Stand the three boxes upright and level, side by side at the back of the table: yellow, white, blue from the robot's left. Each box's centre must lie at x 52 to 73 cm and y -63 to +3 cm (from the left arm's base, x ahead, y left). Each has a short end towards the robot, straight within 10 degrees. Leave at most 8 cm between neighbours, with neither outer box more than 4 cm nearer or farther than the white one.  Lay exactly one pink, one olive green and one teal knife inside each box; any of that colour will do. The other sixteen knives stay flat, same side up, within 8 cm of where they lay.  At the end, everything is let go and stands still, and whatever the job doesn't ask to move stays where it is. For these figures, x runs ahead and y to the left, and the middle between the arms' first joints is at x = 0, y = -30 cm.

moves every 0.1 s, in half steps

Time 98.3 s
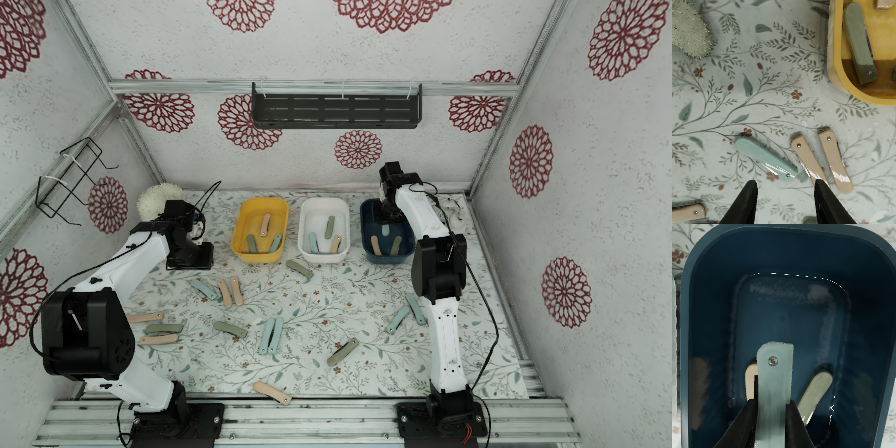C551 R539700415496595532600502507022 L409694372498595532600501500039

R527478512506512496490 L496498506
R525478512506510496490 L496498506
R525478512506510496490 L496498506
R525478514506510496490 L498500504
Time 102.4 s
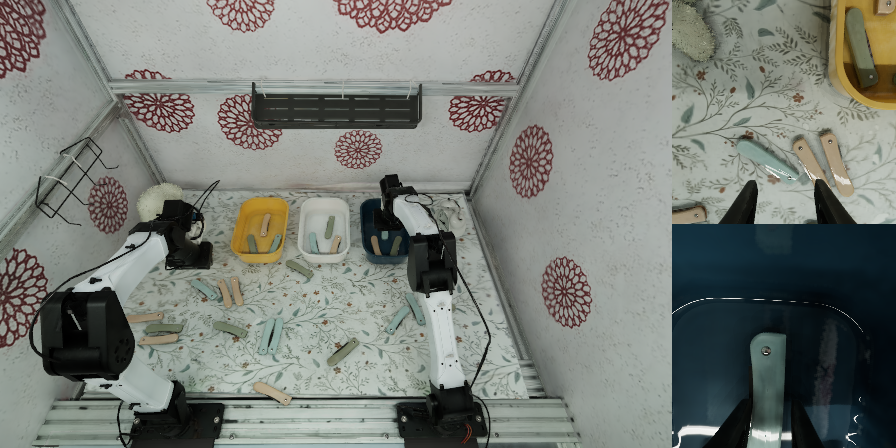C551 R543719424500594533600499503030 L409694373499594533600501501039

R501396468
R505374460504498502510
R508364452508498503510
R517380437506500500506
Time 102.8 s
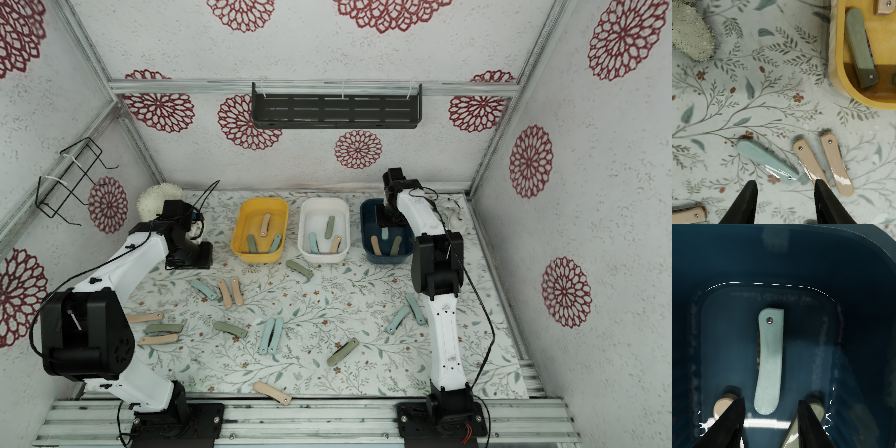C551 R544707418499594533600500503039 L409694373499594533600501501039

R526404426
R532432422
R536446423
R536452429508500501500
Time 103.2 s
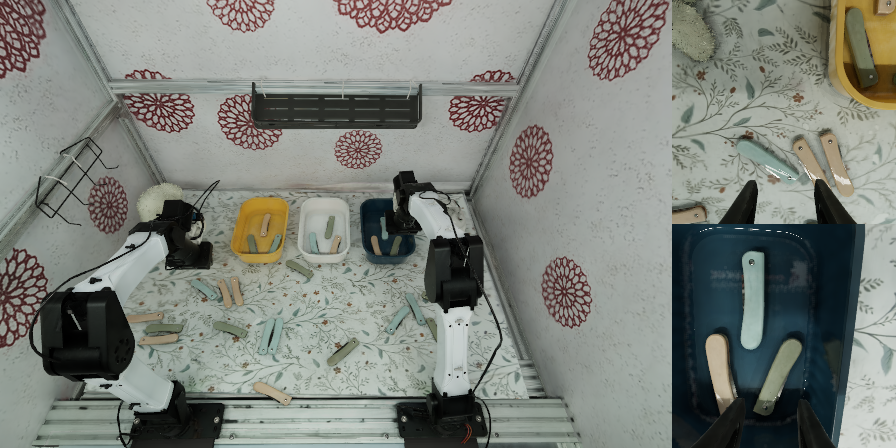C551 R550702404500596529600499502039 L409694373499594533600501501039

R533452434512500503500
R533452438514498503500
R533454438514498501500
R533456436514498501500
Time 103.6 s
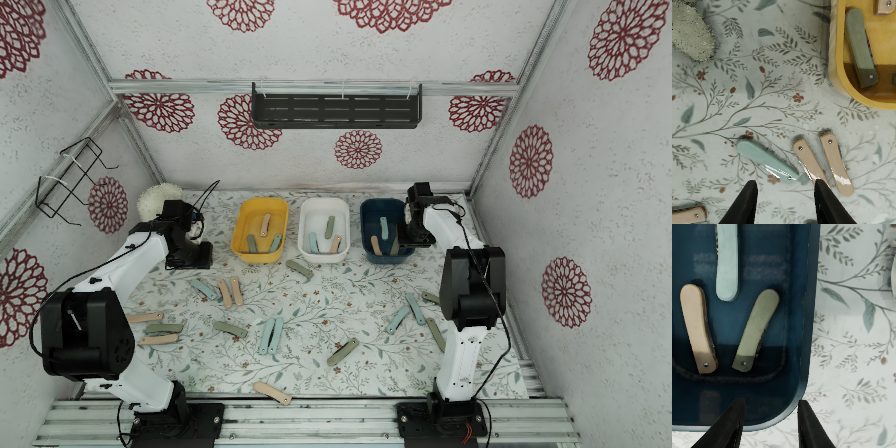C551 R557700392500596529600499501039 L409694373499594533600501501039

R531458436514498501500
R519462459512498501500
R517464467512498501500
R515468469510496501500
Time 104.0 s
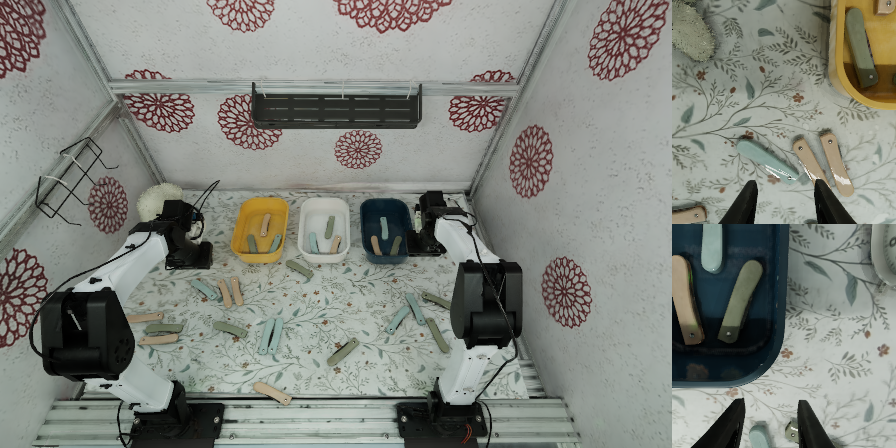C551 R561699384500595531600500501039 L409694373499594533600501501039

R515472459508496501500
R513468469508498501500
R510468475510498501500
R506472478510498501500
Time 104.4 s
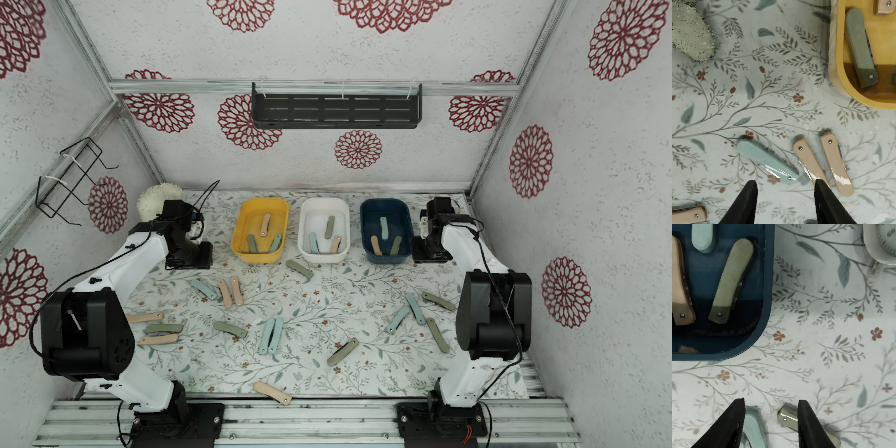C551 R564698379500595531600500501039 L409694373499594533600501501039

R506474476508498501500
R506472480508498501500
R505472484508498501500
R505474482508498501500
